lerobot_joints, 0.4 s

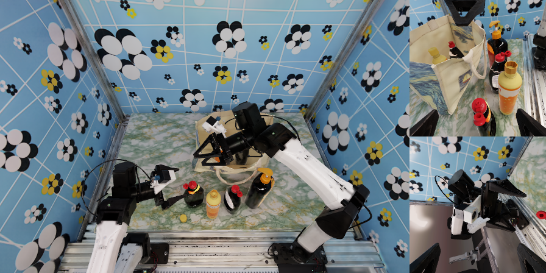R joints 42 95 104 -48 -60 44, 206 70 382, -28 91 -31, 28 -23 -93, 91. L joints -1 39 41 -39 61 45, 181 153 262, 37 -88 -30, -93 -33 -18, 92. Camera -112 63 898, 62 0 -79, 0 -100 0
{"right_j1.pos": 41.8, "right_j2.pos": 95.1, "right_j3.pos": 104.3, "right_j4.pos": -47.6, "right_j5.pos": -60.3, "right_j6.pos": 43.7, "right_grip.pos": 99, "left_j1.pos": -1.3, "left_j2.pos": 39.0, "left_j3.pos": 41.4, "left_j4.pos": -39.5, "left_j5.pos": 60.8, "left_j6.pos": 44.7, "left_grip.pos": 99}

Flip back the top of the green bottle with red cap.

{"right_j1.pos": 41.8, "right_j2.pos": 95.1, "right_j3.pos": 104.3, "right_j4.pos": -47.6, "right_j5.pos": -60.3, "right_j6.pos": 43.7, "right_grip.pos": 100, "left_j1.pos": -3.3, "left_j2.pos": 38.7, "left_j3.pos": 41.0, "left_j4.pos": -37.6, "left_j5.pos": 59.6, "left_j6.pos": 42.8, "left_grip.pos": 100}
